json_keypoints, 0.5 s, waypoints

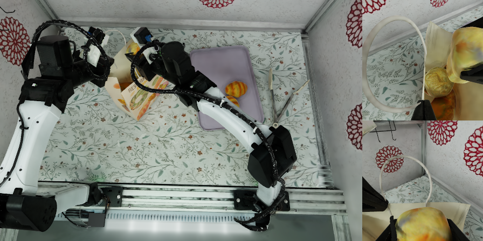R 429 139 290, 57 79 -23, 81 -59 0, 51. L 401 221 275, 69 -41 -60, -53 -85 -2, 2. Camera 35 1 874, 29 0 -96, 2 -100 1
{"right": {"points": [359.8, 44.3, 317.4, 400.0, 159.7, 290.4, 457.5, 117.6, 290.1]}, "left": {"points": [319.1, 270.5, 346.8, 395.7, 212.3, 274.3, 407.1, 230.7, 274.8]}}

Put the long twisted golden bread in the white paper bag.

{"right": {"points": [354.7, 43.5, 324.4, 395.6, 158.8, 301.4, 449.5, 120.7, 301.3]}, "left": {"points": [319.0, 270.5, 346.7, 396.1, 212.9, 274.2, 406.6, 229.9, 274.7]}}
